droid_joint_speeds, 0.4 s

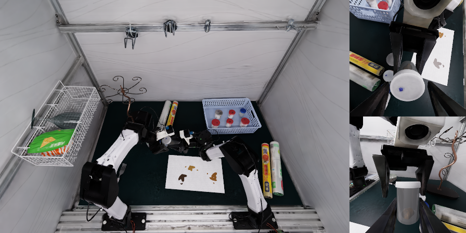R joints 32 131 64 79 -61 6, 340 88 144, -7 99 10, 100 6 7, 36. L joints -16 94 76 -51 34 56, 331 117 155, 13 -62 -77, -98 -21 1, 77. Camera -83 62 905, 62 0 -78, -1 -100 -1

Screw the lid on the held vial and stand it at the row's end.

[0.00, 0.00, 0.00, 0.00, 0.00, 0.00, 0.75, 0.09, -0.15, -0.39, 0.56, 0.28, -0.39, 0.17]
